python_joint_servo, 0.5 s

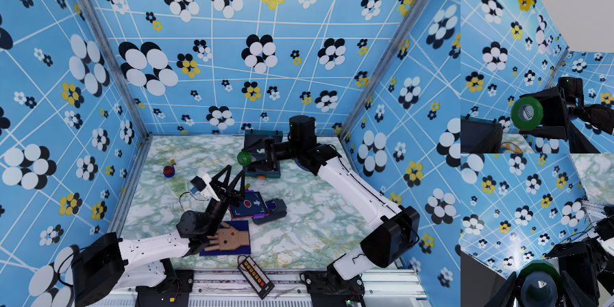R joints 28 91 88 -21 -65 103, 292 17 368, -8 98 -17, -57 -19 -80, 46. L joints -59 66 26 74 -26 -19, 235 57 366, 77 -43 48, -64 -58 50, 67. Camera -119 67 883, 64 0 -77, 1 -100 0
right.servo_j([0.488, 1.587, 1.531, -0.367, -1.139, 1.791])
right.gripper.move(0.046)
left.servo_j([-1.024, 1.160, 0.458, 1.284, -0.450, -0.330])
left.gripper.move(0.067)

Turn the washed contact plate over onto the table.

right.servo_j([0.493, 1.568, 1.528, -0.324, -1.154, 1.792])
right.gripper.move(0.039)
left.servo_j([-1.020, 1.165, 0.462, 1.278, -0.445, -0.335])
left.gripper.move(0.066)
